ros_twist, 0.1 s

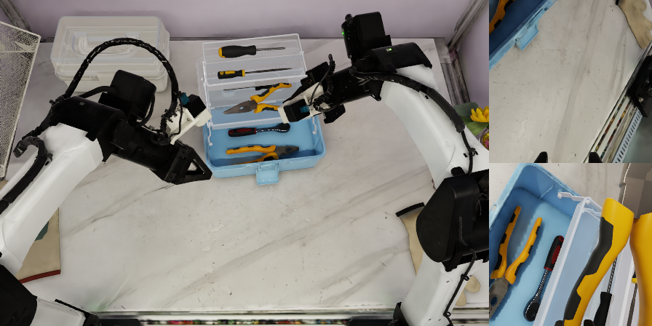R 422 -92 194, 13 70 -70, 73 40 54, 12. L 276 80 197, -6 -71 -70, -59 -54 60, 21. Camera 1 4 855, 41 0 -91, 0 -100 0

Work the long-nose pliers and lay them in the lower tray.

right_twist: {linear: {x: 0.105, y: -0.024, z: -0.044}, angular: {x: -0.33, y: 0.38, z: -0.16}}
right_gripper: {position: 0.000}
left_twist: {linear: {x: 0.034, y: -0.031, z: -0.055}, angular: {x: 0.45, y: -0.35, z: -0.26}}
left_gripper: {position: 0.020}
